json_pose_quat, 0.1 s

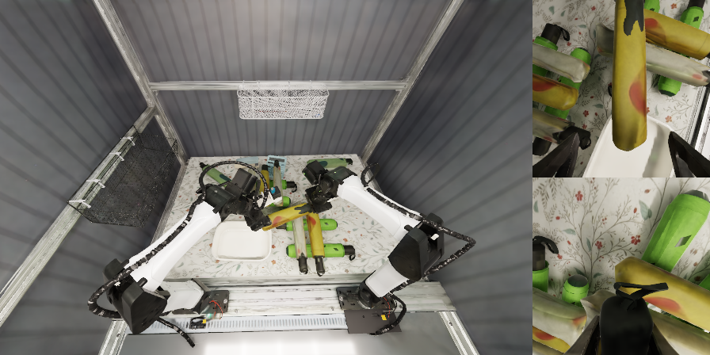R 312 -141 150, 19 4 -98, -93 -33 -19, 36. L 249 64 215, 20 -52 -83, -94 -35 -1, 76. Camera -53 57 795, 63 -1 -77, -2 -100 -1
{"right": {"position": [0.312, -0.141, 0.150], "rotation": [0.070, -0.812, 0.576, -0.068], "gripper": 0.036}, "left": {"position": [0.249, 0.064, 0.215], "rotation": [0.165, 0.785, -0.546, 0.243], "gripper": 0.076}}

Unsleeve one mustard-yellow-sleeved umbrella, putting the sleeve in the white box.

{"right": {"position": [0.315, -0.136, 0.158], "rotation": [0.089, -0.810, 0.575, -0.070], "gripper": 0.000}, "left": {"position": [0.246, 0.063, 0.214], "rotation": [0.168, 0.784, -0.549, 0.238]}}
